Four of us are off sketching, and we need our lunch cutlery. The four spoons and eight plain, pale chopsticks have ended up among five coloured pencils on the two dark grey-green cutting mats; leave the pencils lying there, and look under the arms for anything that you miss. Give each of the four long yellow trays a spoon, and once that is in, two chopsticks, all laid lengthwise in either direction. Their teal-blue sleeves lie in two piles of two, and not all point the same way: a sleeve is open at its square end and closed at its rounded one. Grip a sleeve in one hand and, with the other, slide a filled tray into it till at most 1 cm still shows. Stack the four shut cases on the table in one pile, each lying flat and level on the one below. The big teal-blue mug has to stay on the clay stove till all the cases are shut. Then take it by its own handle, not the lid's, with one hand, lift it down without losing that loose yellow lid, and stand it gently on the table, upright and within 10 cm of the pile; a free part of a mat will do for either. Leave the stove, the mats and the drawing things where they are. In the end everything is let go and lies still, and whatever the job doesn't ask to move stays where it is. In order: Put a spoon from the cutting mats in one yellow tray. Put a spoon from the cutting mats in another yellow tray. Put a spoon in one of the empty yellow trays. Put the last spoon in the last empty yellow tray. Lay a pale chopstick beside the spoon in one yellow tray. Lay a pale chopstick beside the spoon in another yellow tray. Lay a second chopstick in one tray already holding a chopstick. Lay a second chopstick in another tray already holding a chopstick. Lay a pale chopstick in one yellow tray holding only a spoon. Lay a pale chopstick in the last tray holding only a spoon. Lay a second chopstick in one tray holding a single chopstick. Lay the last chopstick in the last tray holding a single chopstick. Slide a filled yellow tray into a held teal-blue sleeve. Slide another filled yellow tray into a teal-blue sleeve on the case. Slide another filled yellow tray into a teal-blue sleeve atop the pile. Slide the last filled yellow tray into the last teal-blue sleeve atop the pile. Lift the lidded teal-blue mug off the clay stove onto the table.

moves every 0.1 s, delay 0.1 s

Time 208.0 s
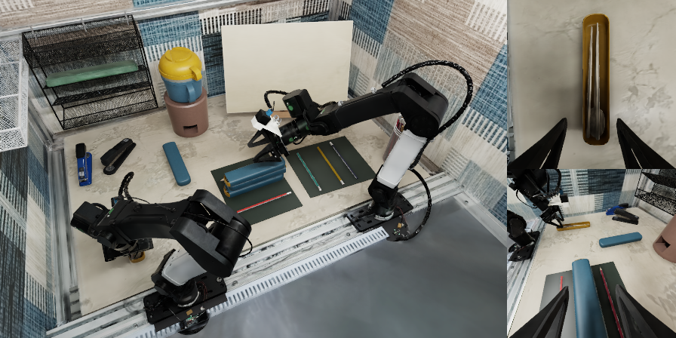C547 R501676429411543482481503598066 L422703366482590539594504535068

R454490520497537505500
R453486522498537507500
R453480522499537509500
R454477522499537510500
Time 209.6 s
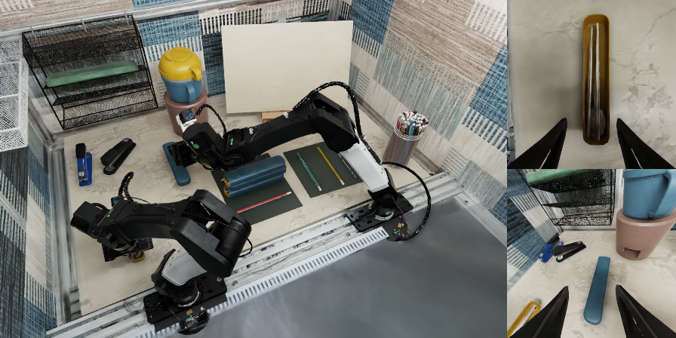C547 R446674436438537569577516561066 L422702366482590539594504535068

R493513503500520498500
R497523501501518495500
R499531500501516493500
R505536499502512492500
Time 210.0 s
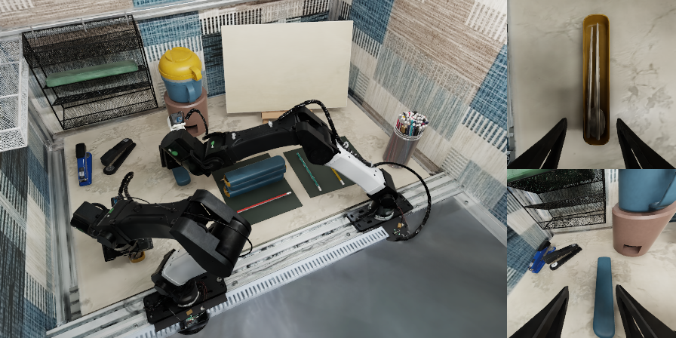C547 R441680437449540576585515550066 L422702366482590539594504535068

R508535498503509492500
R510528498503506493500
R507515498504505496500
R505510497504505498500
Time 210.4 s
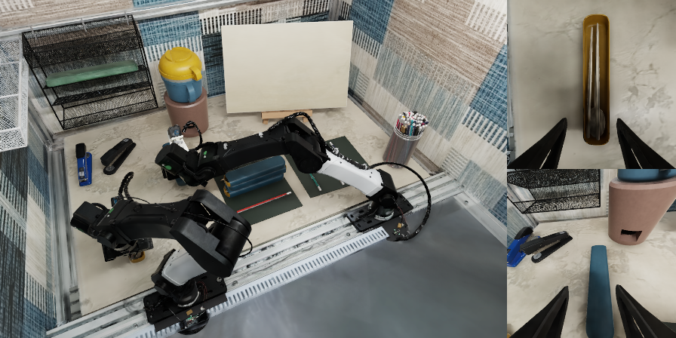C547 R442691437455545577588508547066 L422702366482590539594504535068

R504508498504505499500
R504509498504505499500
R503508497504504499500
R503505497504504500500
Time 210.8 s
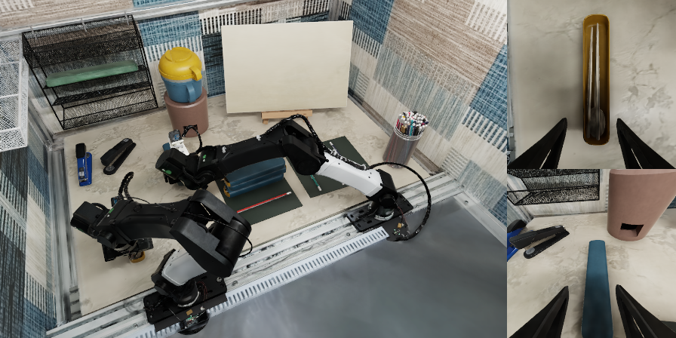C547 R443695437457546577588505546066 L422702366482590539594504535068

R503503497504504500500
R502504497504504500500
R502504497504504500500
R502502497504504500500
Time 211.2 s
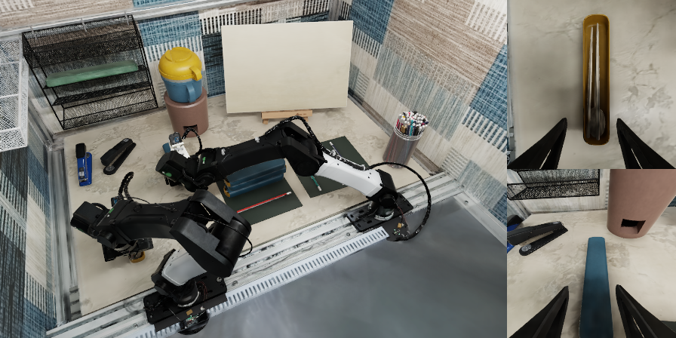C547 R443698437457547577588504546066 L422702366482590539594504535068

R503498497504504501500
R502494497504504501500
R502493497504504502500
R502493498504504502500
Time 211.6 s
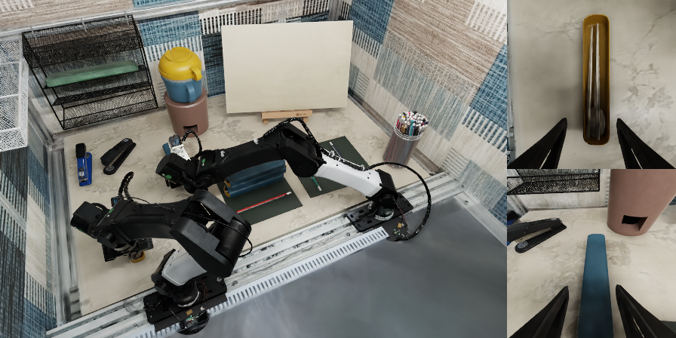C547 R443698437458547578589503546066 L422702366482590539594504535068

R502495498504504501500
R502497499503503501500
R502499501
R502501502
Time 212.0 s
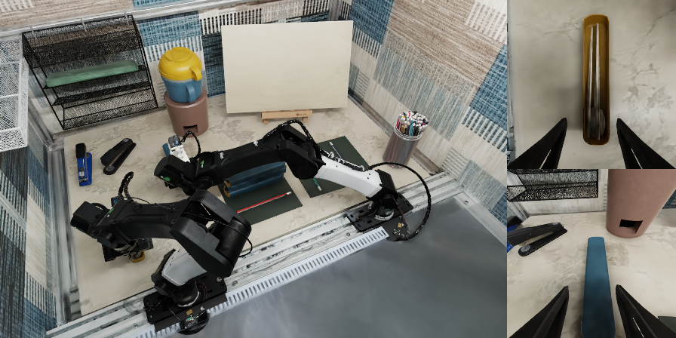C547 R443697436459543580590503544066 L422702366482590539594504535068

R502502502
R501502501
R501503501
R501503501
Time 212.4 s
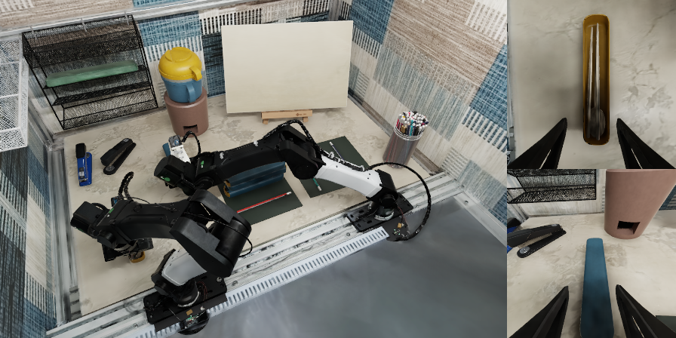C547 R443697436460543581590503543066 L422702366482590539594504535068

R501503501
R500502501
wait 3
R500507500500499499500 L501505499499499499500
R501513500500500498500 L502509499499499498500
R501512500 L502509499
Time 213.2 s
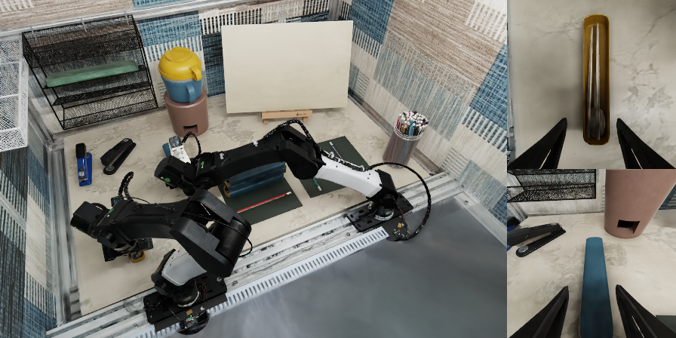C547 R443698436460543581590502543066 L422702367481590539594504535068

R501514500 L504513498498499497500
R501513500500500498500 L506516497498499495500
R501512500501500498500 L507518496498499495500
R501510500 L508516496498499495500
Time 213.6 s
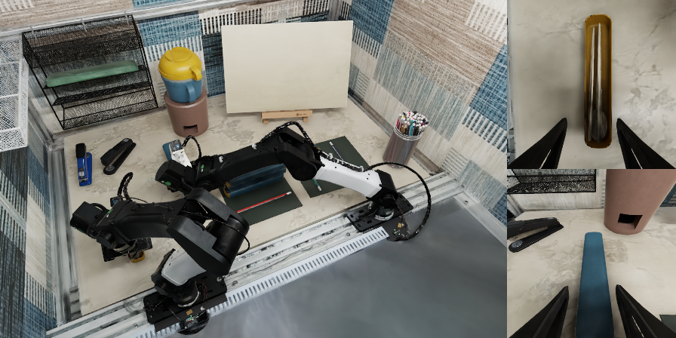C547 R444701436461544581590501543066 L422704367482590539593503535068

R501510500 L507514496498499496500
R501510500 L507514496498499496500
R501510500501500498500 L508516496498499495500
R501511500501500497500 L509517495498499495500
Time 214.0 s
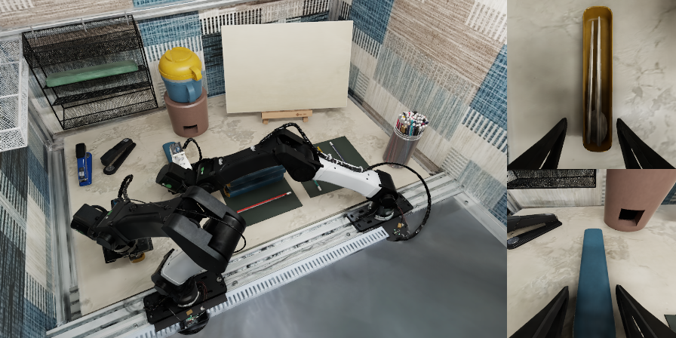C547 R444704436461544581590500543066 L422706366484591539594502535068

R502510500501500497500 L508515496498499495500
R501506500 L507512496498499496500
L506510497498500497500
L506509497499500497500
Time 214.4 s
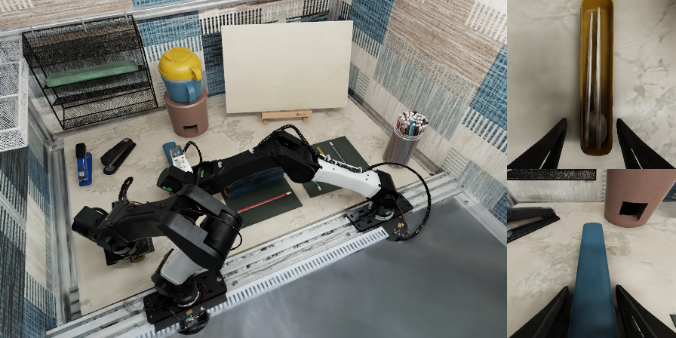C547 R444707436462545581590498543066 L423707366485591538593501536068

L506509497499500497500
L507509497498500497500
L507508498499500497500
L504505499
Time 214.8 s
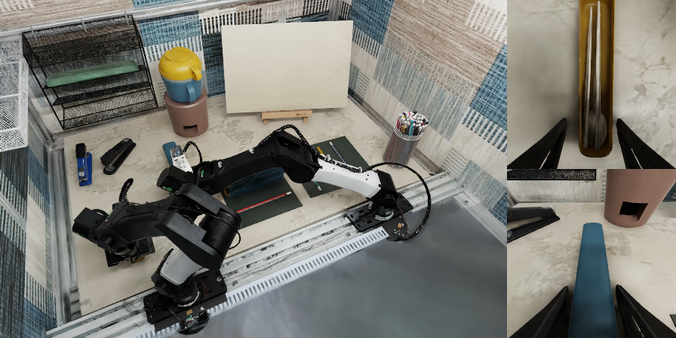C547 R444707436462545581590498543066 L423708366486592537593500536068

L502503499
R500498500
R500498500
R499498500
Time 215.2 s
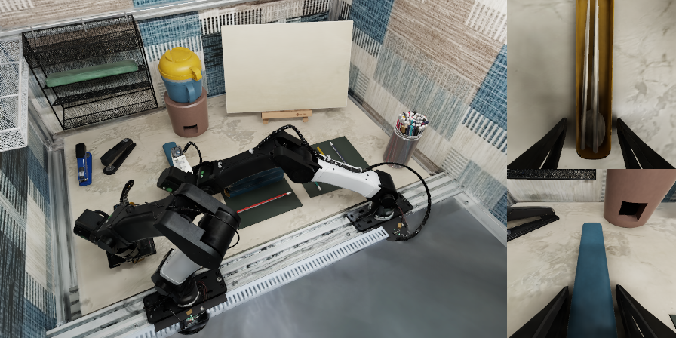C547 R444707436462544581590497543066 L424709365487592537593499536068

R499498499
R499498499
hold
hold
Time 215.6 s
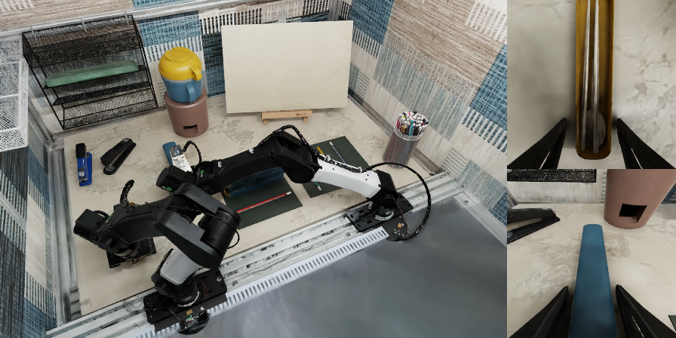C547 R444706436462544581590498543066 L424709365487592537593499536068

hold
R500500499500500500460 L501500500500500500460
R500500499500500500460 L501500500500500500460
R500500499500500500460 L501500500500500499460
